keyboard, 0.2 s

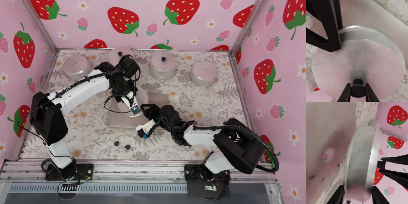R -23 777 411, -66 36 66, -43 -90 6, 42. L -94 745 452, 19 97 18, -85 25 -47, 23. Camera 891, 1 87 50, 100 -2 0

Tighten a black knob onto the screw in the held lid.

R> x15 L> r4 x7
